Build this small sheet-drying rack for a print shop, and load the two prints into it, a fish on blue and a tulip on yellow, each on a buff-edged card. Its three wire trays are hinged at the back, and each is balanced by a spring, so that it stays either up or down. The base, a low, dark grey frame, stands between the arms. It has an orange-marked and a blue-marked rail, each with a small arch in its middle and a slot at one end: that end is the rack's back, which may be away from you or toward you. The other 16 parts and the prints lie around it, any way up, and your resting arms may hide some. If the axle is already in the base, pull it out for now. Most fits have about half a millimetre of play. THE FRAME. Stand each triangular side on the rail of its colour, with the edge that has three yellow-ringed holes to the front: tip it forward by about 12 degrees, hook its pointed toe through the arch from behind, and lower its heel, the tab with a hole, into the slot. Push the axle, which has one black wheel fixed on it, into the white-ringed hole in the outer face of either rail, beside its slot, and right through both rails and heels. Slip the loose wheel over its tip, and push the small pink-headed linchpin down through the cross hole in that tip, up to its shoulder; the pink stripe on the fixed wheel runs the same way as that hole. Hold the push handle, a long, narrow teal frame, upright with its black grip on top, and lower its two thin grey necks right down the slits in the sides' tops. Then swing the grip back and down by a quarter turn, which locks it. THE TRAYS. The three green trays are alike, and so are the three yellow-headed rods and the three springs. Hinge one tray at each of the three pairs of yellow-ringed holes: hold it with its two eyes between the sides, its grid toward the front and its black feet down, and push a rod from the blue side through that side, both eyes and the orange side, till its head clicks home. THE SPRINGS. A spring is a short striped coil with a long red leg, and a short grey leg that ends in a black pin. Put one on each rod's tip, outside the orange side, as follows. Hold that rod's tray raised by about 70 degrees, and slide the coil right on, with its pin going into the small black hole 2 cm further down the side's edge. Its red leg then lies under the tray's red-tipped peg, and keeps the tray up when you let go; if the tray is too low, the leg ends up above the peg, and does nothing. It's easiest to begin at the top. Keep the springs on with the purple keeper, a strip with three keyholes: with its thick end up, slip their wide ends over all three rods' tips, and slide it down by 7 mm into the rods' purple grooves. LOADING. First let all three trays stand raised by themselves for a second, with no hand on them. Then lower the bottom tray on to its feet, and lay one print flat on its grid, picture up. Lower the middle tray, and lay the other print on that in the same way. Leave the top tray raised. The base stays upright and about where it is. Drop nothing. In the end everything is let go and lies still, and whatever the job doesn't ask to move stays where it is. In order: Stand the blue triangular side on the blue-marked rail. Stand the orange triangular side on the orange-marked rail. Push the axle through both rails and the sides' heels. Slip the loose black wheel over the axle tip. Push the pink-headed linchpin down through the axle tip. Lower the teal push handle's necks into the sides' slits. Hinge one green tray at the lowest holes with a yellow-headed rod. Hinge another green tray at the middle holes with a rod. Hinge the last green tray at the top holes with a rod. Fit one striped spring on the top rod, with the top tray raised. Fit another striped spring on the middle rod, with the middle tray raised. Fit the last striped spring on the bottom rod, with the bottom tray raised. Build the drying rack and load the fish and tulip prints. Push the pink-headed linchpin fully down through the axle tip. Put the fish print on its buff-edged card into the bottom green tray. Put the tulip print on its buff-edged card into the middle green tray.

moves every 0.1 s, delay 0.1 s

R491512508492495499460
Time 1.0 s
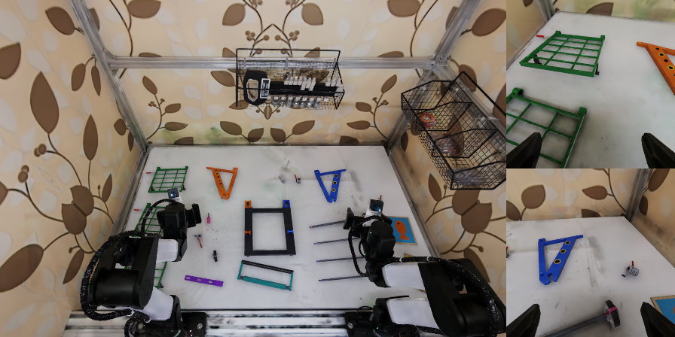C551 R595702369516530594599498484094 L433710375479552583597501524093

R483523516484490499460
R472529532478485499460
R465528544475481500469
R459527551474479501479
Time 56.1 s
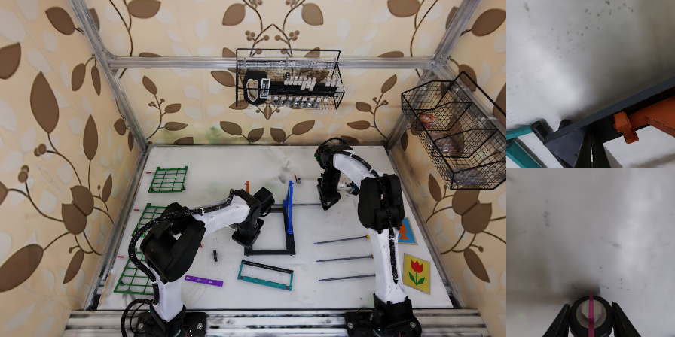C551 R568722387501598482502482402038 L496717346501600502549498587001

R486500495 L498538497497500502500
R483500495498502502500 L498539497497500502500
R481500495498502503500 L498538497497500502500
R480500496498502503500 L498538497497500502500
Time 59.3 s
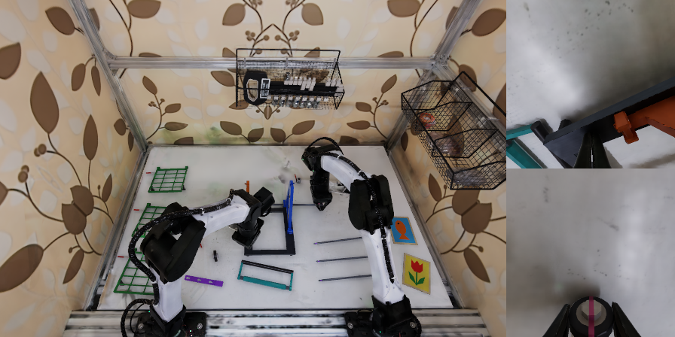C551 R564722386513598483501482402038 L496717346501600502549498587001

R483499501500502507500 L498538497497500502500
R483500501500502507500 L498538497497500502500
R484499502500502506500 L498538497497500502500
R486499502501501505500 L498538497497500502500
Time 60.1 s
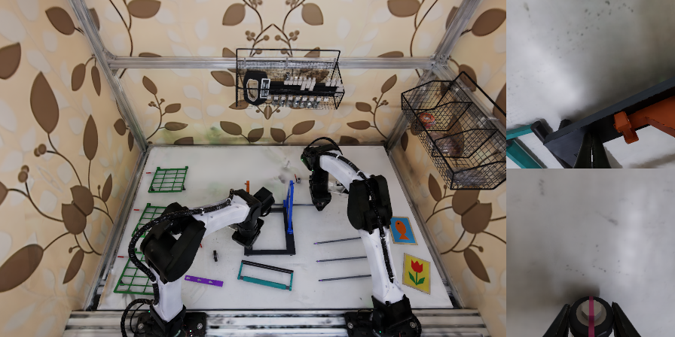C551 R563722386512598481500481402038 L496717346501600502549498587001

L498539497497500502500
L498539497497500502500
L498539497497500502500
R503492515507495500500 L498539497497500502500
R506484530515490501500 L498539497497500502500
R511466547524486500500 L498539497497500502500
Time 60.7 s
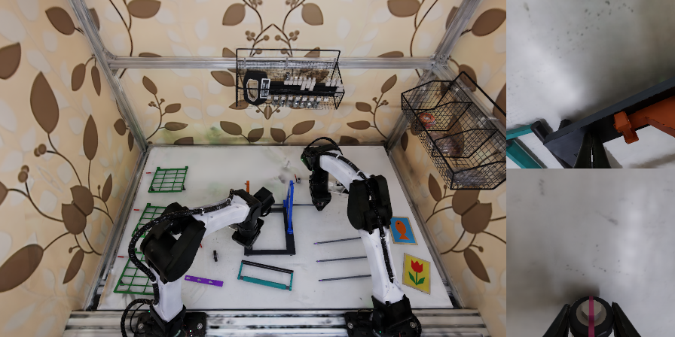C551 R562722387510598483503482402038 L496717346501600502549498587001

R520449560532484498500 L498539497497500502500
R527427571540483496500 L498538497497501502500
R533406581548482493500 L498537496497501502500
R544388580552485489500 L496535494496501503500
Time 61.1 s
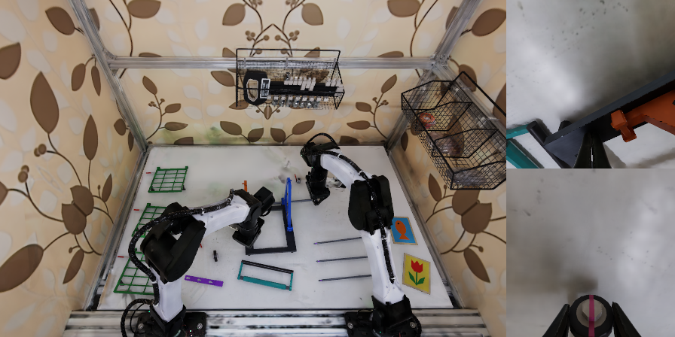C551 R559717394504600498519497402038 L497717348502600504549495587001

R554378577553489485500 L494538493495500503500
R566373572553494481500 L492540489494500505500
R575372565551498479500 L491540489494500505500
R587401549541502477500 L488541485492501506500
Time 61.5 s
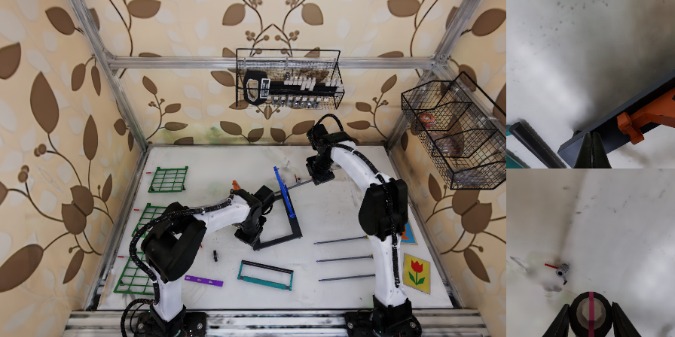C551 R560695405498596528537526411038 L499718350505600507549492587001

R596426534532504476500 L487543484492501507500
R589466512516507479500 L488539486493501506500
R576499494503507482500 L496517494
R562519482494505484500 L498512497
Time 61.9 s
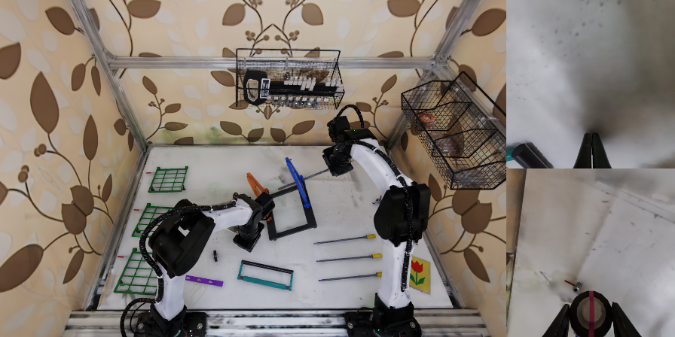C551 R575693406505595532537528411038 L496725347499600501549500587001

R554529472489502485500 L498512497
R548530465486501487500 L498512497
R543533461485500489500 L498512497
R538529469489500490500 L498512497
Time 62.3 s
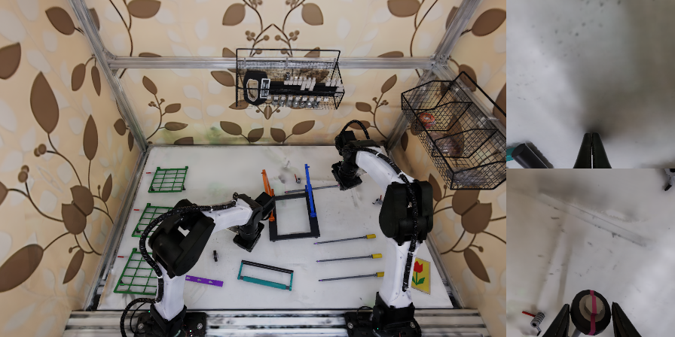C551 R585709395511599513536509407036 L496725347499600501549500587001

R533528479494501491500 L498512497
R531522490498501492500 L498512497
R529520497500502492500 L498512497
R526512502502501492500 L498512497
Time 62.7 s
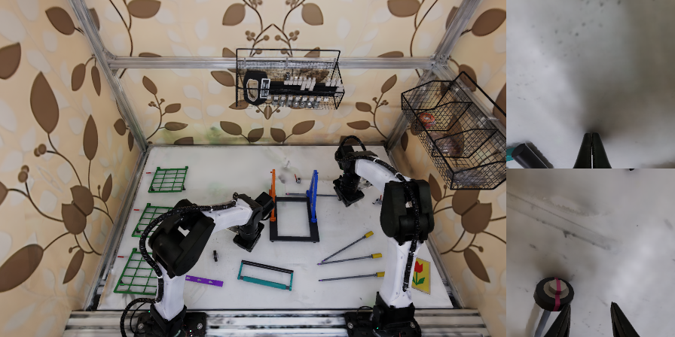C551 R587718387512599503537498407036 L496725347499600501549500587001

R524507504503501492500 L498512497
R524504504503501492500 L498512497
R524502505503502492500 L498512497
R524501504502502492500 L498512497
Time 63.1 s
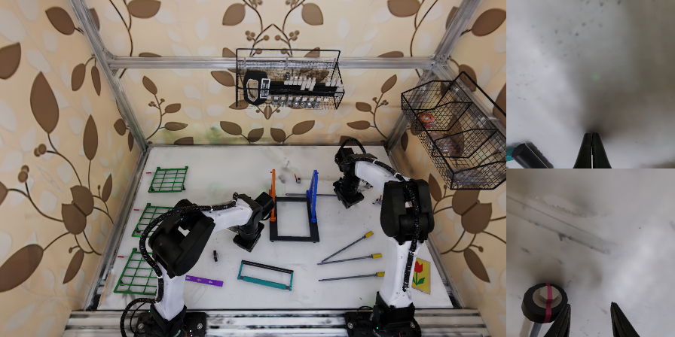C551 R587719387512599504538499407036 L496725347499600501549500587001

R524501503502502492500 L498512497
R523501503502502492500 L498512497
R518500502501501493500 L498512496
R511499502501500495500 L498512496
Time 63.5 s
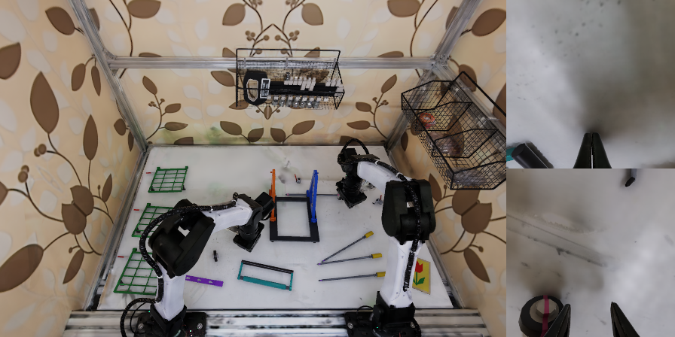C551 R592720388516599505536499407036 L496725347499600501549500587001

R505499501501500497500 L498512497
R502499500 L498512497
L498512497
L498512497
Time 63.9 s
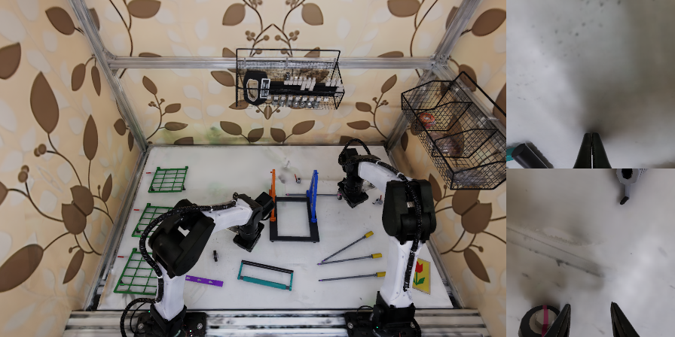C551 R593720388519598506536498407036 L496725347499600501549500587001

L498512497
L498512497
L498512497
R502494493498500500500 L494504493497501502500
R504490486496499501500 L490496489495501504500
R499478490498501505500 L495485492496505505500
R492465495500504510500 L502475496498509505500
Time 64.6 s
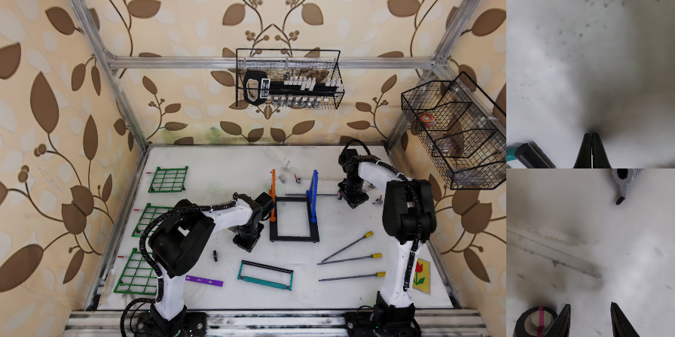C551 R594720386519598502536495407036 L495724345497600498549503587001

R481466510507510523500 L525472507503517504500
R472472523513515534500 L542476511506524504500
R474482523513519539514 L555484508506529505500
R476487523511519540514 L558491504506530507500
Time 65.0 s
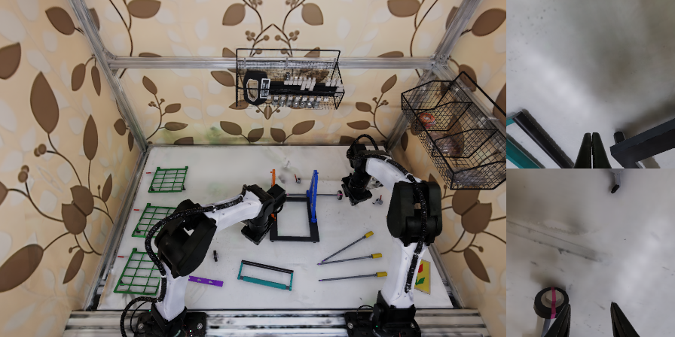C551 R591715389497600506524506403042 L509714351498600506565497576001

R479487521510516535508 L556494499506528506500
R482487516508514531500 L556494498507526504500
R486489511506510524500 L546501497507520501500
R491490509505508519500 L539509498506515500500
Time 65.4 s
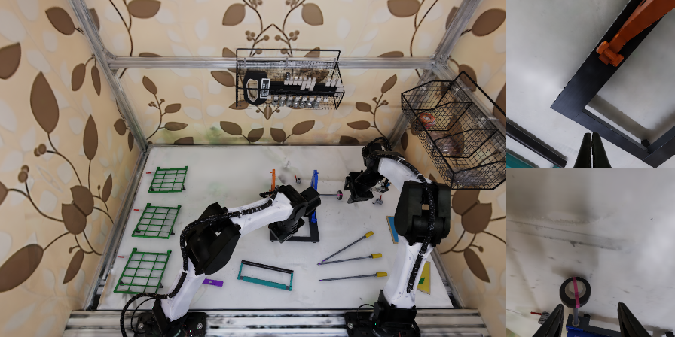C551 R590714392473595514504516401050 L530711351499599514583493556001

R494491507504504511500 L518518498503509501500
R496492505503502506500 L508523500501504501500
R495492503503501504500 L501517502
R494493503503500504500 L500513502
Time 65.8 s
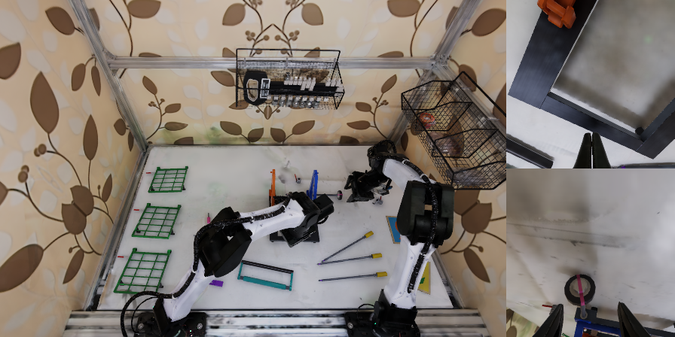C551 R590714393468593516500517401050 L534715349499599515586493550001

R495492503502500504500 L500510502
R495491504503500504500 L499509502
R495491505503500504500 L499509502
R495491505503500504500 L499509502
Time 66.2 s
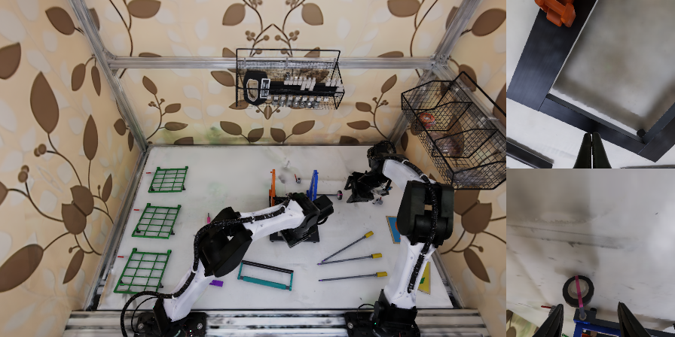C551 R589714393467593515500516401050 L535716349499599515586493550001

R496491505503500503500 L499507502
R497492504503500502500 L499505502
R499492504 L499502501
R500493504 L499501501
